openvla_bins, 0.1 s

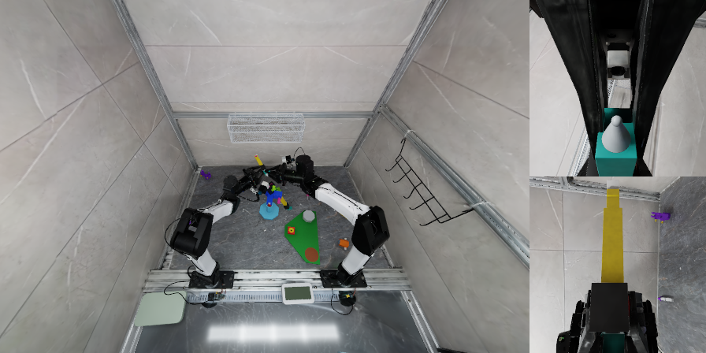R 17 -21 788, -91 -15 40, 23 62 75, 16. L -12 -36 807, 76 -60 26, 23 62 75, 27. Camera 910, 0 -65 -76

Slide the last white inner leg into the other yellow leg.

128 128 128 128 128 128 0 128 128 128 128 128 128 0
